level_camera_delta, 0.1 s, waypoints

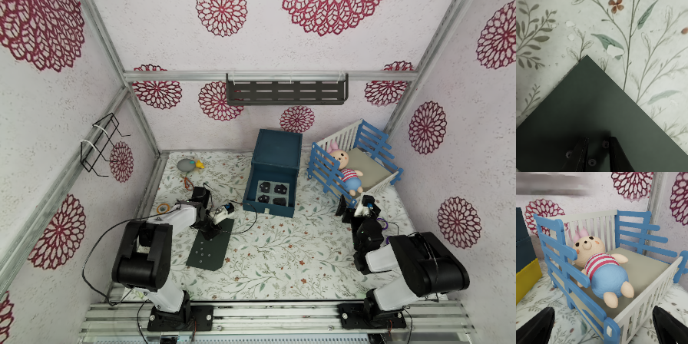R 368 739 478, 14 4 99, 99 1 -14, 94. L -163 861 411, 27 95 18, 56 -1 -83, 20. Camera 882, 0 77 64, 100 0 0

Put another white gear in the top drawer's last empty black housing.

R500500500500500500500 L503494494502500500501
